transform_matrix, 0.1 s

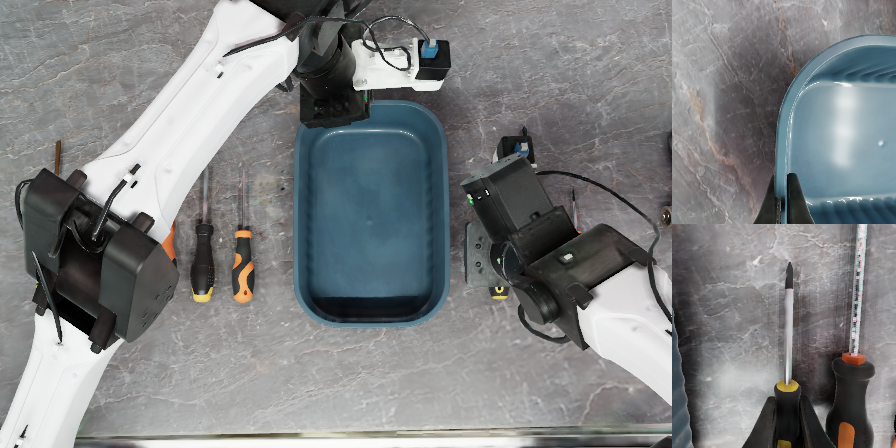R 256 -183 23, 25 -1 -97, 1 -100 1, 17. L 403 -27 59, -10 -33 -94, -99 -1 11, 6. Camera 159 -1 777, 16 0 -99, -1 -100 0
right matrix: 0.967 0.014 0.254 0.256 0.016 -1.000 -0.005 -0.183 0.254 0.009 -0.967 0.023; gripper: 0.017
left matrix: 0.044 -0.994 -0.098 0.403 -0.943 -0.009 -0.332 -0.027 0.330 0.107 -0.938 0.059; gripper: 0.006

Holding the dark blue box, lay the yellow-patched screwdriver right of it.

right matrix: 0.970 0.016 0.243 0.252 0.017 -1.000 0.000 -0.183 0.243 0.004 -0.970 0.022; gripper: 0.000
left gripper: 0.000
